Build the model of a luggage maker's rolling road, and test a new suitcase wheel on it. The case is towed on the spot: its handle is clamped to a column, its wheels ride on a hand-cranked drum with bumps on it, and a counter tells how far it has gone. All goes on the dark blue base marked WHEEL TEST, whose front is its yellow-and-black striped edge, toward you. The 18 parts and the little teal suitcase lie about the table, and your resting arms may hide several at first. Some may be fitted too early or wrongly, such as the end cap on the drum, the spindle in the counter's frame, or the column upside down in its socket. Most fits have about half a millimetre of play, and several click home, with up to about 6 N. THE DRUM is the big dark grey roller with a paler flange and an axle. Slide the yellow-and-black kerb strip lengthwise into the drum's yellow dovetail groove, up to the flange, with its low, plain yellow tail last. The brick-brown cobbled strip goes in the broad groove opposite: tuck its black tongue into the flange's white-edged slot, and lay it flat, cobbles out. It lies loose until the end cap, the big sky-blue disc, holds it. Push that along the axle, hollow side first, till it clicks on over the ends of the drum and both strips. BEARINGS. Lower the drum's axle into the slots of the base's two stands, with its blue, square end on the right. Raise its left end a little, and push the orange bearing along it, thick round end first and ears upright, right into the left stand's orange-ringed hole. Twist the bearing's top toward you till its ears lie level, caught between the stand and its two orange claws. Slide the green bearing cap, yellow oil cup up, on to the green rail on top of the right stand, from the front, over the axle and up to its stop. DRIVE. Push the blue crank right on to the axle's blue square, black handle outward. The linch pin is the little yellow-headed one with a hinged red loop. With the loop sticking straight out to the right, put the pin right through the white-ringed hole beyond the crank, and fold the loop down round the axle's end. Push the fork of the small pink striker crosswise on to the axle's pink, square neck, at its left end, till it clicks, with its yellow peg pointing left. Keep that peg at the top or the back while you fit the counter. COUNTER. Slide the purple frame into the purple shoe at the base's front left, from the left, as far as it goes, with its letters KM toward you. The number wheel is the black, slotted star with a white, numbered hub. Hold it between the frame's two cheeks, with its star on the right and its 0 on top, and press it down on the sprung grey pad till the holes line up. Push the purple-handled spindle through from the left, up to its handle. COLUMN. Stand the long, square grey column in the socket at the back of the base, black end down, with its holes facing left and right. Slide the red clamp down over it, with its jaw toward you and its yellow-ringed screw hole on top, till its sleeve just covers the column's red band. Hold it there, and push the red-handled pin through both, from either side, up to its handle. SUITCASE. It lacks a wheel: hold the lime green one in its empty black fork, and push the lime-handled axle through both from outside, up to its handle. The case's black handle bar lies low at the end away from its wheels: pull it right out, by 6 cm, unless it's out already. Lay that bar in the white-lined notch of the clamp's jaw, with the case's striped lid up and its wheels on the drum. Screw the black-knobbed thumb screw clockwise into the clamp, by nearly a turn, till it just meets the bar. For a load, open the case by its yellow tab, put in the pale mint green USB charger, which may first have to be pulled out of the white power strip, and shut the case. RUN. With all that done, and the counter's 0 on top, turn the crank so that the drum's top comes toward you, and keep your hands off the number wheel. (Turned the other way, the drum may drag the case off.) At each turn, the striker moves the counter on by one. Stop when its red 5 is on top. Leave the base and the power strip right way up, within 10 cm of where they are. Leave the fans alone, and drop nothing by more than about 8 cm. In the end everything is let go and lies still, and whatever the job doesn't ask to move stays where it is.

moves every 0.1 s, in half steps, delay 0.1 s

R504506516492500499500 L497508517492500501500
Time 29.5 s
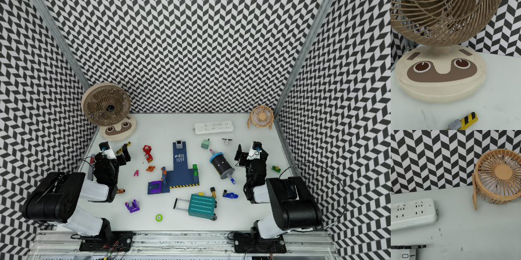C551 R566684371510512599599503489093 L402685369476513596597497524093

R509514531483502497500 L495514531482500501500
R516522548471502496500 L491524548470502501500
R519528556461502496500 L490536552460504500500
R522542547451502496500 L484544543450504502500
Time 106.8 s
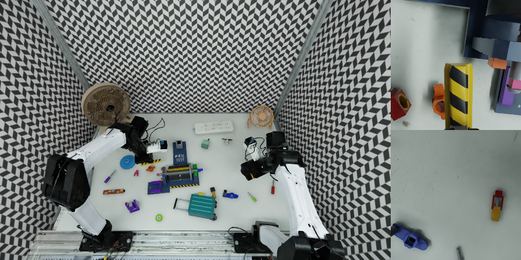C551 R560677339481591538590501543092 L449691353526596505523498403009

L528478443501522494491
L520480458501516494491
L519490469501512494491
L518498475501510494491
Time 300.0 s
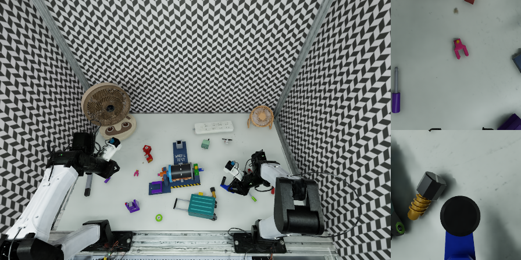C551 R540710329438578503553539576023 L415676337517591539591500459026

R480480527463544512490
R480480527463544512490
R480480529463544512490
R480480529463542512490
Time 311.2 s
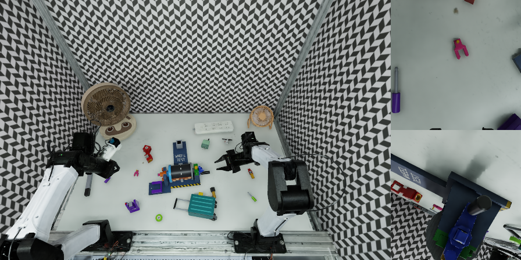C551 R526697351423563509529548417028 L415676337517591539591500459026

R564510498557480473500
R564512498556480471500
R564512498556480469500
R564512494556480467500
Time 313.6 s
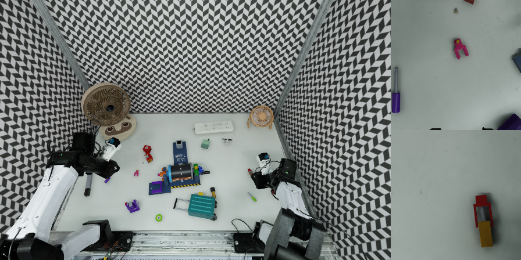C551 R571704342472577558596517524028 L415676337517591539591500459026

R527520494510494476500
R525520494509496478500
R525520494507498481500
R523520492507500483500
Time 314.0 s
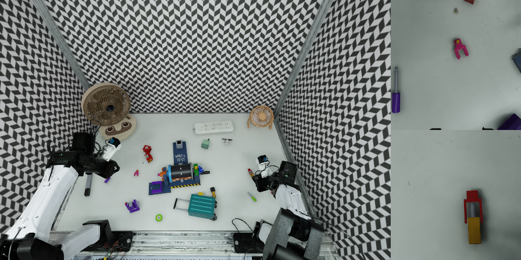C551 R572706341476577560595508529028 L415676337517591539591500459026

R521518493506500485500
R519514493502502490500
R517508495502502490500
R516508496503504491500
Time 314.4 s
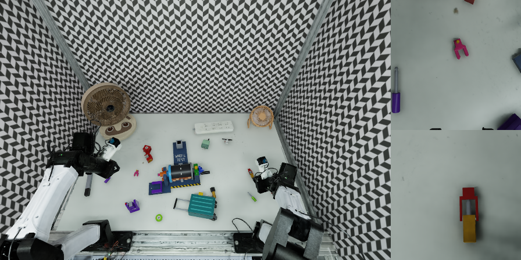C551 R573708341477576561595504531028 L415676337517591539591500459026

R516508496501504492500
R516508496501504494500
R511508494501504494500
R507506495
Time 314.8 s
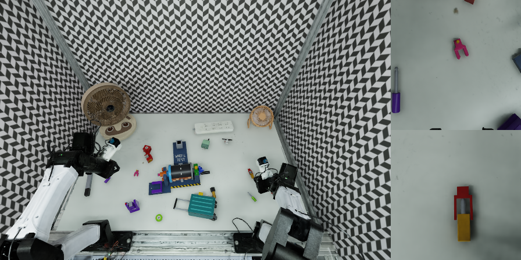C551 R575708341479576561595502530028 L415676337517591539591500459026

R502502498
hold
R500496502
hold
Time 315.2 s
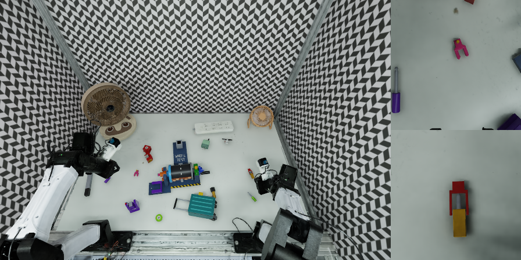C551 R575709340481577562596500529028 L415676337517591539591500459026

hold
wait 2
R494516511498498502500
R491530520
R490536524
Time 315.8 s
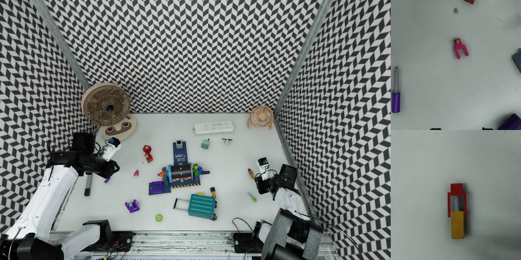C551 R576709341482576562596499529028 L415676337517591539591500459026

R489534522
R496524525
R498520525
R497518519
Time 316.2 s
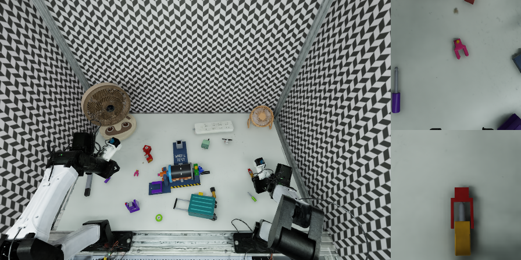C551 R574715344480577561595500530028 L415676337517591539591500459026

R496514515
R496514513
R496518513
R494522511
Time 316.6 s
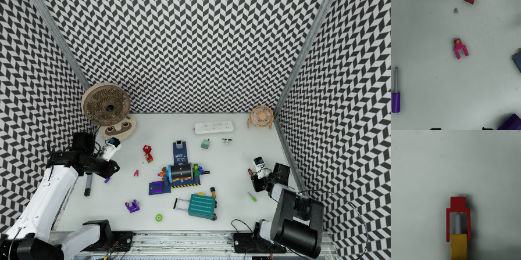C551 R574716346481576562595499530028 L415676337517591539591500459026

R495518507
R495512505
R497506505
R496508501
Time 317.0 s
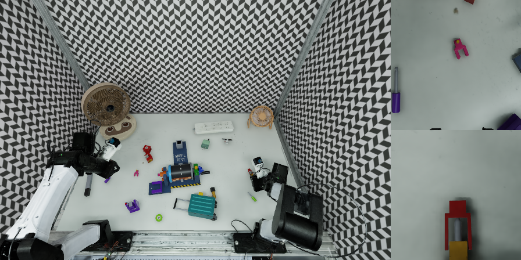C551 R574718347481576562595499530028 L415676337517591539591500459026

R496508499
R496510499
R496508499
R496504499
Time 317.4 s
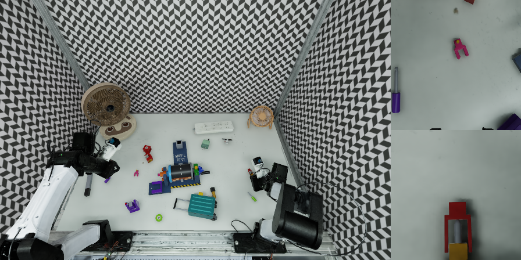C551 R574718347481576562596500530028 L415676337517591539591500459026

hold
hold
hold
hold
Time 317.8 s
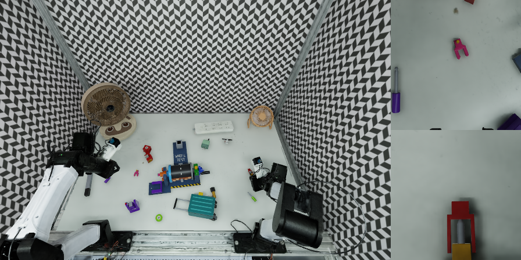C551 R573719347481577561596501529028 L415676337517591539591500459026

R500500500500498500472
R500500500500498500472
R500500500500498500490
R500500500500498500490
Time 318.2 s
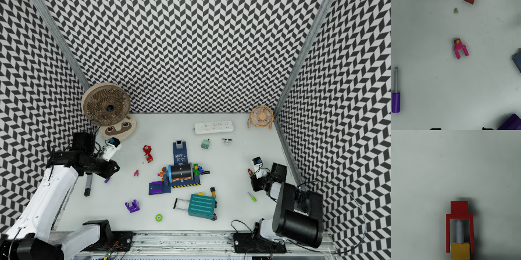C551 R573719347481577561596501529011 L415676337517591539591500459026

R500500500500498500490
R498478500 L515500520505508495474
R494454501498498502490 L531498542513516490475
R469444511494492513490 L550496563518526483492
R447440524491486522490 L564494575523532478500
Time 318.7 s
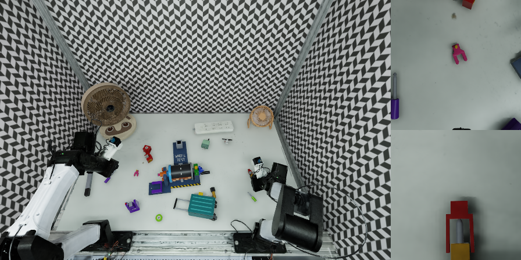C551 R573716347480577560596501530011 L417677339520590540590499457000

R443460521488486524490 L557490566521530480500
R429470511481486531490 L561484567525530480500
R422476504475484536490 L565482569529534479500
R428476505477486534490 L560480561526530482500
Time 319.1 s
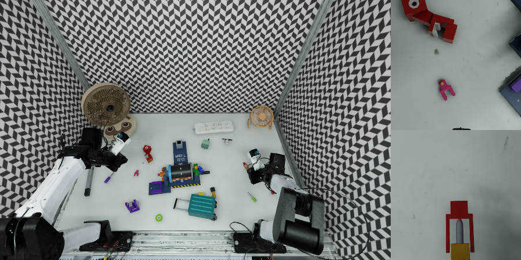C551 R565709352469577556592511537011 L425678348533584542583495445000

R424468506477486534490 L564480561527532480500
R417464503475486534490 L568478562529532479500
R425466500477488532490 L561476555527530482500
R423462498475488532490 L565476553527532480500
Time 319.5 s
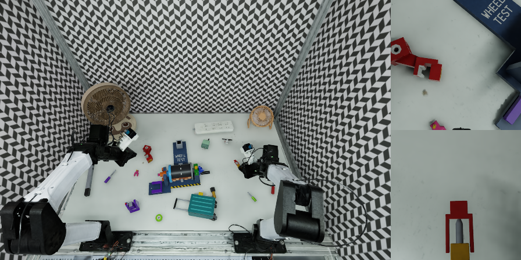C551 R554705354454576545586527543011 L433678355546577544575493434000

R420460492471488533490 L567472552529534479500
R426462491472488529490 L562472547527532482500
R423458490470488529490 L566472544529532479500
R421456484466488530490 L569472542531534479500
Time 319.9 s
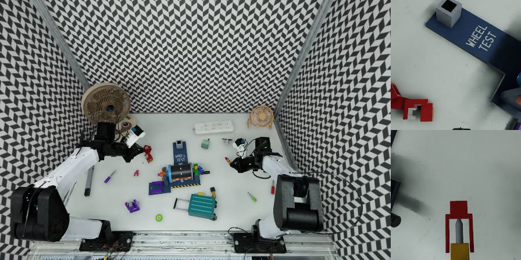C551 R543700355442574533579541546011 L441678361558569543564493424000

R427458483468488527490 L564474537529532479500
R424454477466488528490 L566476534529534479500
R423452474462488528490 L566474532529534479500
R427456475464490526490 L561474527527532482500
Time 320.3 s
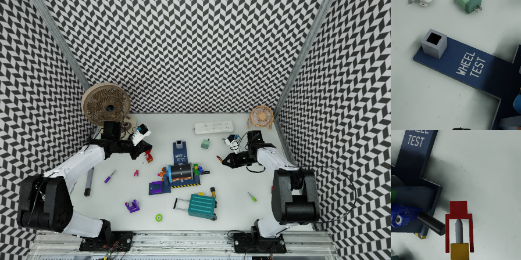C551 R532695354432571520570555545011 L450678365569560540553496415000

R427452471463490524490 L562474523529534479500
R426448465459490523490 L564474520531536479500
R432450468463490522490 L560476519529532479500
R430446466461490520490 L563478514529534479500
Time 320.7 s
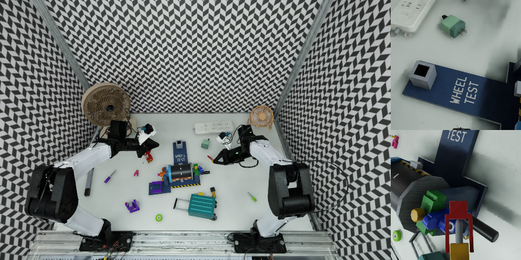C551 R521689352425566505562568541011 L457678368579551535540500409000

R429446462457490521490 L564476510531536477500
R440452465460490518490 L556476507527532480500
R446454466464492516490 L559480503531536477500
R454456465464492514490 L562480498532540475500
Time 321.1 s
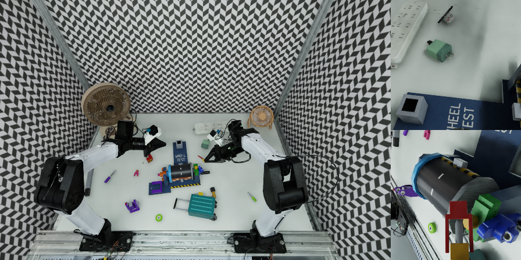C551 R511683349420560491554577534011 L465678369587541527527506404000

R465464473471496511490 L570484493536544472500
R479474481479498507490 L569486487536546472500
R492484485485500506490 L566486480538548472500
R495486491488500504490 L561486474540548470500
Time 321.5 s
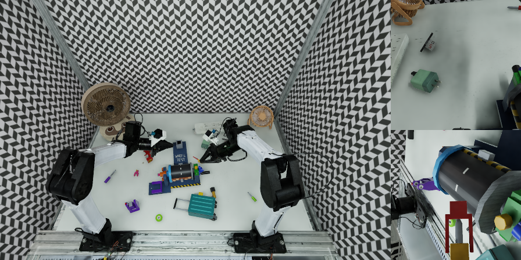C551 R507680346419556484551582528011 L475680368595529515510515402000

R495486493491500505490 L556490469538548470500
R495486493491500505490 L553494463538548470500
R495488495492500503490 L548498458538548470500
R495492497 L543500453538548470500
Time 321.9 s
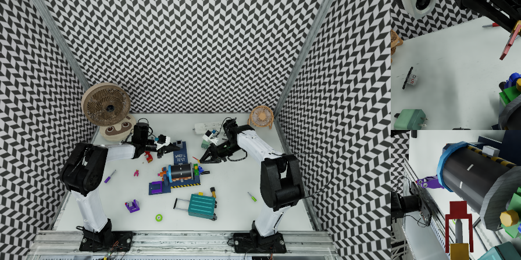C551 R506678345418554482550583525011 L483681364599516497493529405000

R498496498 L537502452534544472500
L531500455529538475500
L526498460523530478500
L517498469518522483500
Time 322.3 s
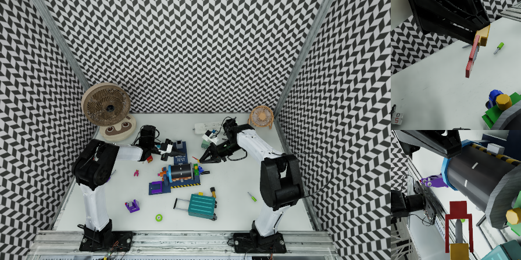C551 R506678345418553481549584523011 L489683358598506480479543412000

L516498473511516490500
L514500475505510495500
L514502475500508498500
L514504475498506498500
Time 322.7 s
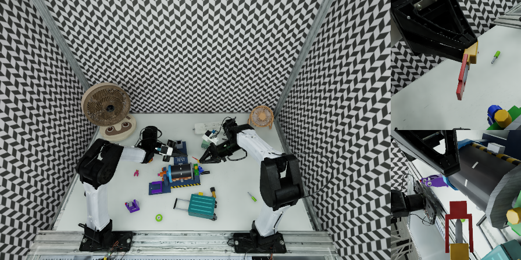C551 R506678345418553481549584523011 L491681355597502474476551417000

L515504477
L515502479
L512504486
L509506493
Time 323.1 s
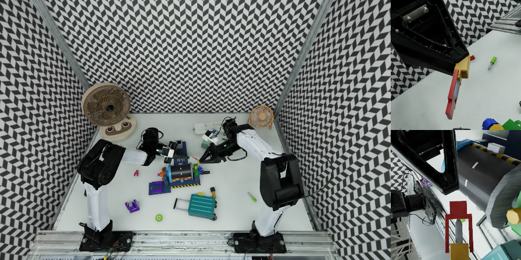C551 R506678345418553481549584523011 L493680352596501472475551418000

L506508497
L504510497
L504510497
L503510495
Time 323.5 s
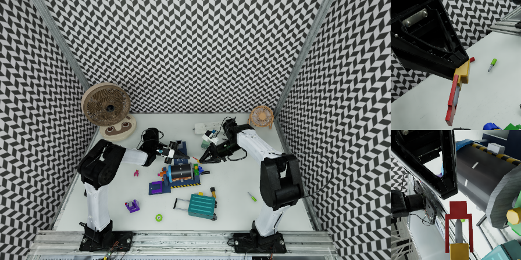C551 R506678345418553481549584523011 L494680352596501471475552418000

L503510495
L502510498
L502506500
L500506500
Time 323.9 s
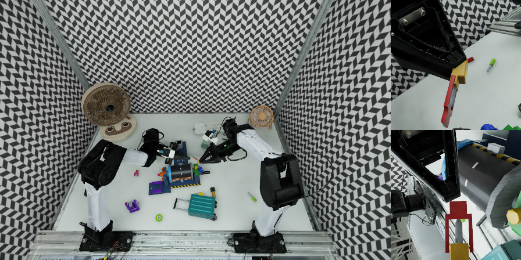C551 R506678345418553481549584523011 L494681351596501472475550417000

hold
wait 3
L504498497
L509496495
R500500500 L509494495
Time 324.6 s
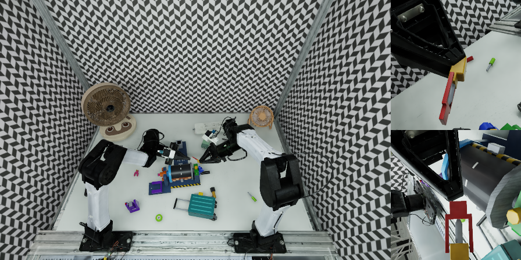C551 R506678345418553481549584523011 L494681351596501472475550417000

L511492494500502502500
L509492495
L509490503
L509482509
